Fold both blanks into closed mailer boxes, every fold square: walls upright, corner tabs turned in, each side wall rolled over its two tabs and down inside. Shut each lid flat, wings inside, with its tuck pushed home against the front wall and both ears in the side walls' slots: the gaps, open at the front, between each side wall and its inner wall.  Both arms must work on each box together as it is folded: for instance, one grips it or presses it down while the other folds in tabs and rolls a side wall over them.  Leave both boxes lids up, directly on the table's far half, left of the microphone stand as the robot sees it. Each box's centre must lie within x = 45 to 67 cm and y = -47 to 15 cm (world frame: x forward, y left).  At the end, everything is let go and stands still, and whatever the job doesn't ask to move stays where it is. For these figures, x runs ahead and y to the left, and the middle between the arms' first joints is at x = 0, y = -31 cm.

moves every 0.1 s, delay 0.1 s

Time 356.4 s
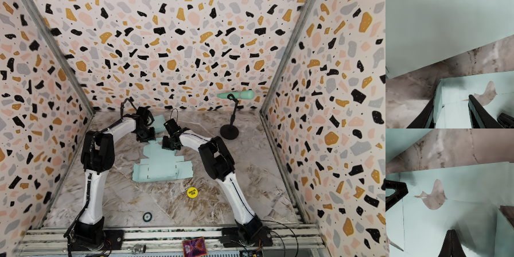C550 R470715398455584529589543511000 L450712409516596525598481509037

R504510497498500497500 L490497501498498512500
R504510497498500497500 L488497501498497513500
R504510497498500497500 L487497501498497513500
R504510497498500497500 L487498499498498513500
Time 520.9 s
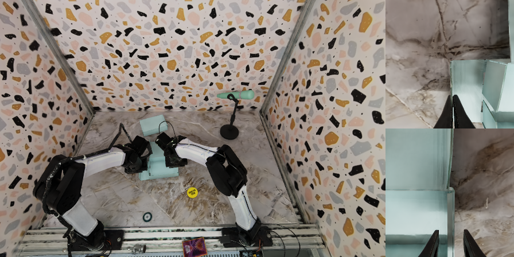C550 R488704366497597526599500514029 L442710360495597526599501514001

R499470501503500505500
R496482501503500508493
R492488501502500510493
R489491501502500513491
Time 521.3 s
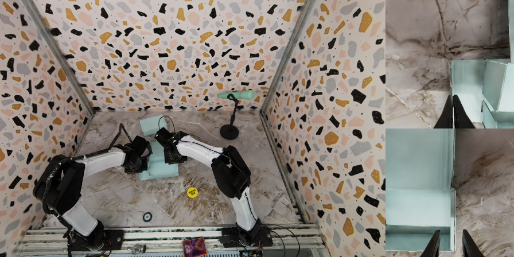C550 R488699366493596528599503514023 L442710360495597526599501514001

R486491503503501515495
R485489505504502517493
R484487508504502518495
R482486510504502519493
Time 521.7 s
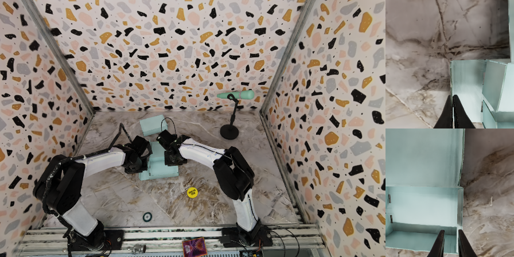C550 R485701365483594529598513515014 L442710360495597526599501514001

R482486510504503519495
R482486510505503519500
R482486509505502519500
R481485510505502519491
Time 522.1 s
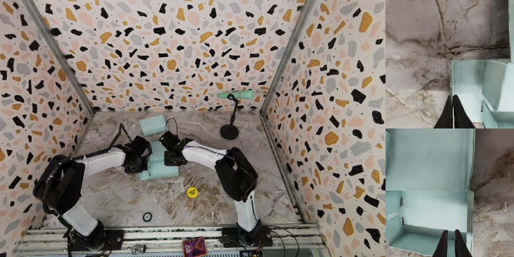C550 R482702365473591531596524514009 L442710360495597526599501514001

R481484512505502520491
R484482511504502516500
R487482510504502513500
R488490508504501510500
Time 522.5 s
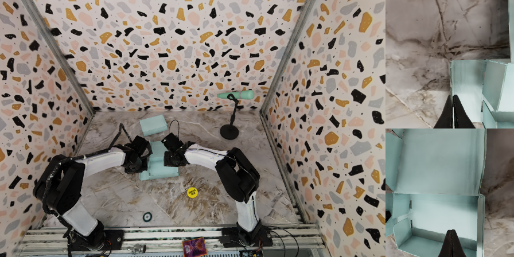C550 R479702366464587533593534513000 L442710360495597526599501514001

R490500506503501508500
R492504505502501507500
R491506505502501506500
R490507505502501506500
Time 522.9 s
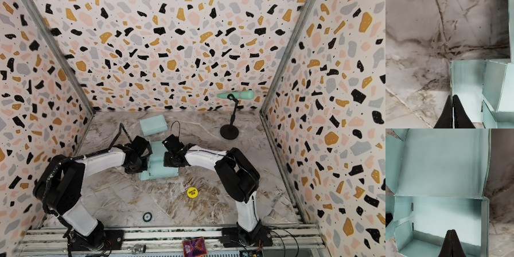C550 R479704367462586535592536513000 L442710360495597526599501514001

R491509505501500505500
R492510504500500504500
R492511503500500503500
R492511502500500503500
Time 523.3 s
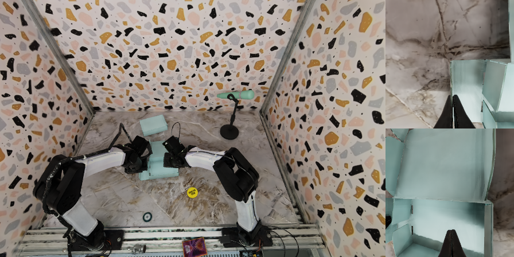C550 R478707367460585536592538513000 L442710360495597526599501514001

R492512502500500503500
R493512502500500503500
R493509503
R494506503
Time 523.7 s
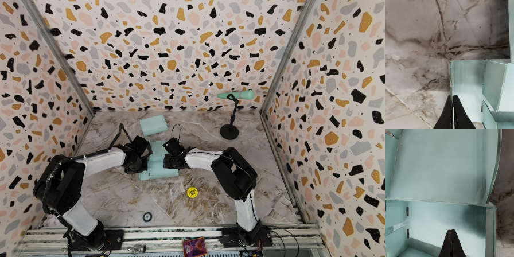C550 R478710367460585536592538513000 L442710360495597526599501514001

R494503503500501503500
R494502502
R494503502
R495503502
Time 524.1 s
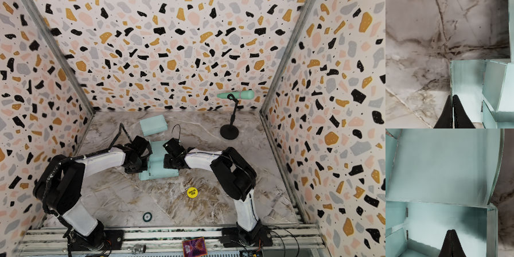C550 R477710368460584536591538512000 L442710360495597526599501514001

R496503501
R497501501
R497500500
hold
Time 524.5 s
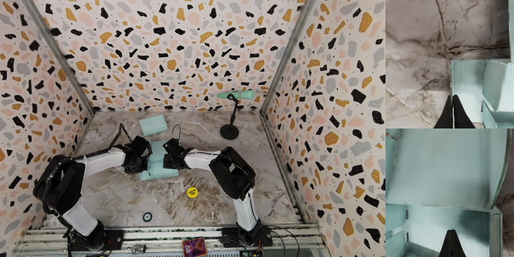C550 R477710368459584536591540512000 L442710360495597526599501514001

hold
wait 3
R500503501
R499506502
R499509503
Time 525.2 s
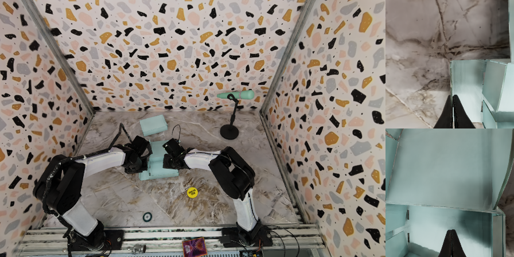C550 R476711368458584536591540512000 L442710360495597526599501514001

R499511504
R499506503
R499505503
R500504502
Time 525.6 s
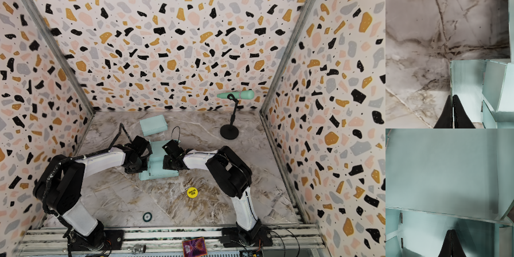C550 R476714369459584535591540512000 L442710360495597526599501514001

R501507501
R503509499
R504511499
R504509498
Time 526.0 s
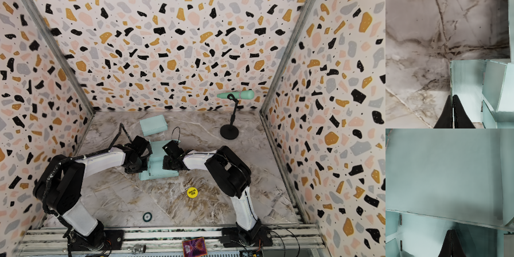C550 R475715369457583537590541512000 L442710360495597526599501514001

R505509498
R505509497498499498500
R506509497498499497500
R505509496498499497500
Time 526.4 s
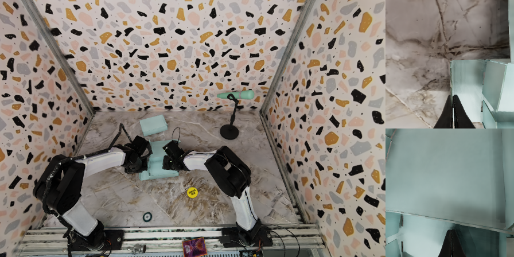C550 R475715369457582537590542513000 L442710360495597526599501514001

R505509496498499497500
R505509496498499497500
R505509496498499497500
R505509496498499497500
R505509496498499498500
R505508496498500498500
R505508496498500498500
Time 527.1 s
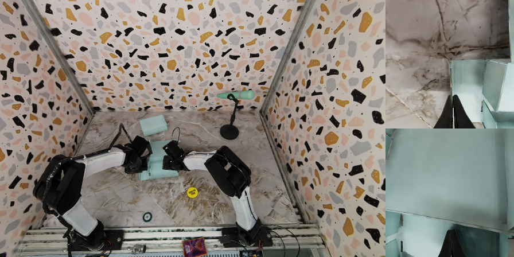C550 R475715369456582537590542514000 L442710360495597526599501514001

R505508496497501498500
R505508496497501497500
R505508496497501497500 L500496500
R505508496497501498500 L501492500
R505508496497500498500 L502488500
R505508496497500498500 L503484501
R505508496497501497500 L511475503
R505508496497501497500 L518468504
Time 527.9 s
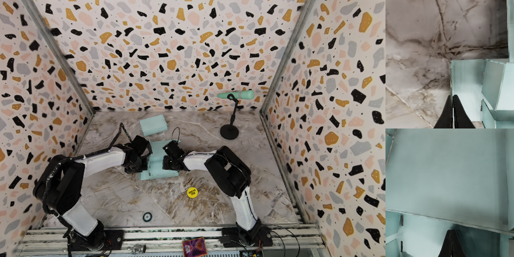C550 R475715370456582538590542514000 L442708360494597525599502514001

R506508496497501497500 L519473503
R505508496497501498500 L517482503
R505508495497500498500 L517488503501500496500
R505508496497500498500 L519489504501500496500
